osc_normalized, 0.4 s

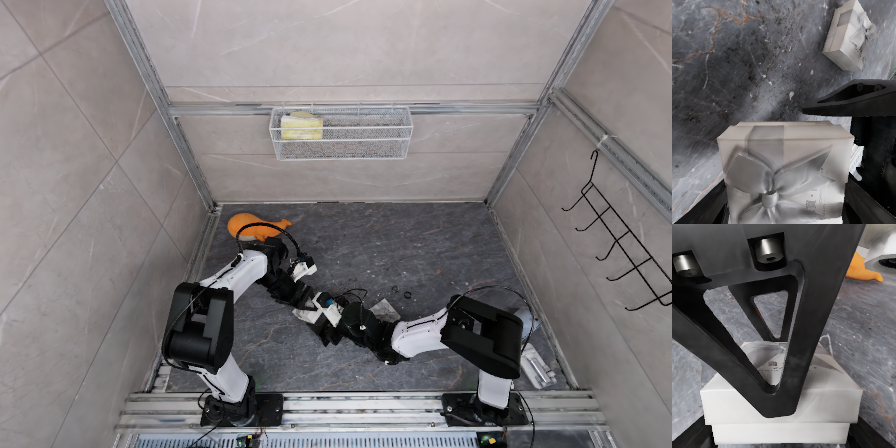R 228 116 83, 51 74 -43, 83 -56 1, 84. L 248 154 101, -16 -58 -80, -45 -67 59, 73. Camera -122 67 901, 64 0 -76, 0 -100 0

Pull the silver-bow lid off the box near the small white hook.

[0.001, 0.002, 0.002, 0.000, 0.000, 0.000, -0.65, 0.000, 0.000, 0.000, 0.000, 0.000, 0.000, -0.48]
